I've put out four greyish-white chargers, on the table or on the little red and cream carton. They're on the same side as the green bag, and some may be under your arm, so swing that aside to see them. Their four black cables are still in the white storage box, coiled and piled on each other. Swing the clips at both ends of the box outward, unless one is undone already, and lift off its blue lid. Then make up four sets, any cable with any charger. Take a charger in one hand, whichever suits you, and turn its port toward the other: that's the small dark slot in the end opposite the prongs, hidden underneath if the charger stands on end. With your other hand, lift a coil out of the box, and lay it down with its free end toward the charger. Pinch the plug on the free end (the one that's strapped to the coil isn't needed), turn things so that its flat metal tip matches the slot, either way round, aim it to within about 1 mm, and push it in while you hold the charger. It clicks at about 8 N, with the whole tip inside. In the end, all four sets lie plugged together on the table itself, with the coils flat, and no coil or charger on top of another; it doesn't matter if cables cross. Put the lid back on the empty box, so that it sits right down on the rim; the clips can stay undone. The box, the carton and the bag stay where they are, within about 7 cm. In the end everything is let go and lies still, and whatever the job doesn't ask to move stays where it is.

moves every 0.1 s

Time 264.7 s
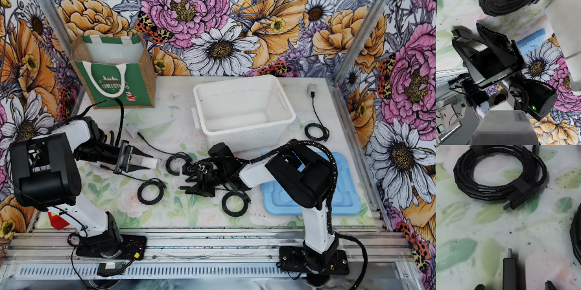C557 R475711338416554496496502600039 L450680344591542502519454587034

R499502498
R500502500
R501502500
R501502500
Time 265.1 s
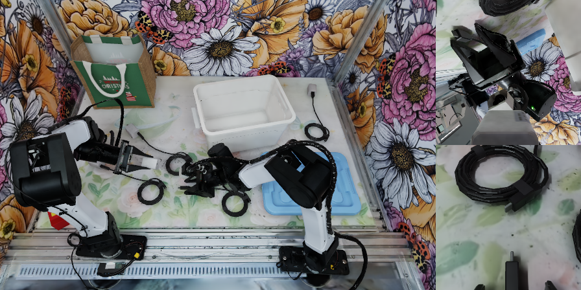C557 R475711338416554496496502600039 L450680344591542502519454587034

R501502500
R501502500
R501502500
R501502500
R501502500
R501502500
R501502500
R501502500
R501502500
R501502500
R501502500
hold
R501502500
R501502500
R501502500500500500461
R501502500500500500461
R501501499500500500483
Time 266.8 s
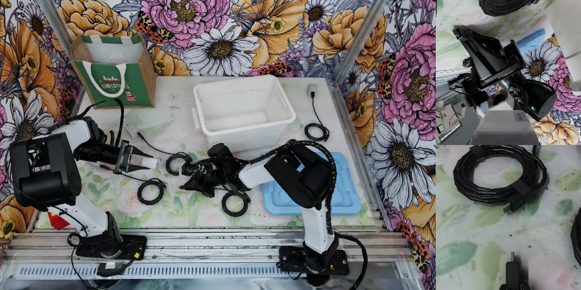C557 R475711338416554496496502600008 L450680344591542502519454587034

R501501499500500500493
R501501499500500500493
R501501499500500500493
hold
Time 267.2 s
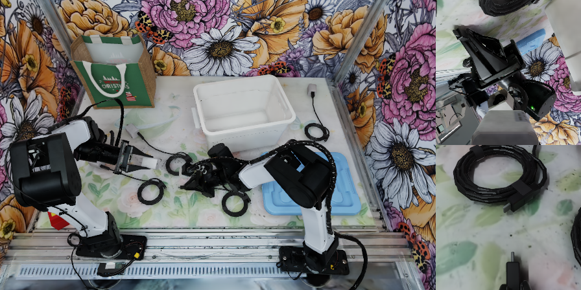C557 R475711338416554496496501600008 L450680344591542502519454587034

hold
hold
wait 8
R501490498493501500493 L502502498501499500490
R501478497487502500493 L504503495502498500490
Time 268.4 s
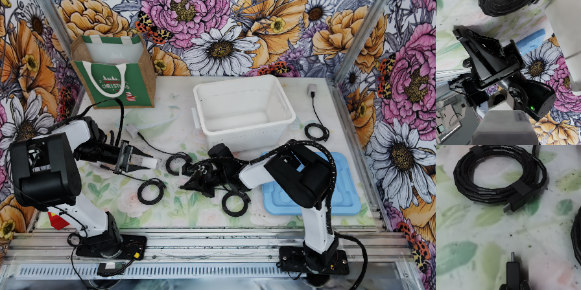C557 R475711338416554496497503600008 L450680344591542502519454587034

R501471496480503501493 L506505493503497500490
R500465495475504502493 L508505490504497500490
R497459498474504505493 L508503492504496500490
R495452501475505507493 L508503494505495499490
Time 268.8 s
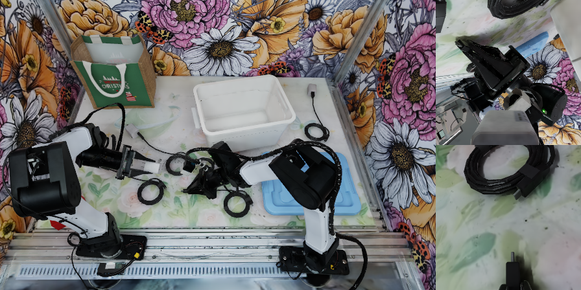C557 R478710334419557486504530595008 L452682341590544504519453586034

R492445502476505510493 L508503494505495499490
R490440503477505511493 L509503495505495498490
R489437504478505512493 L509502496505495498490
R489437504478505513493 L509502496506495497490
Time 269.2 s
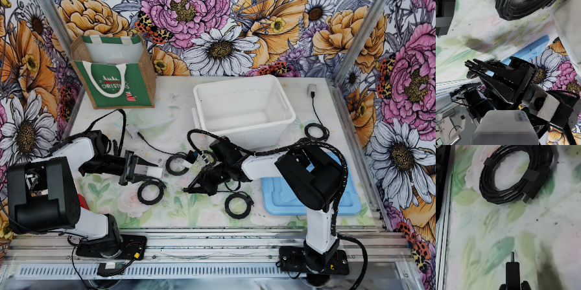C557 R478704332418553477513555582008 L454684338589545508517450585034

R490438504479504513493 L508501497506495497490
R490441504482503513493 L507500498505496497490
R490443506486502513493 L506499500505496497490
R490448507493501512493 L505498501504497497490
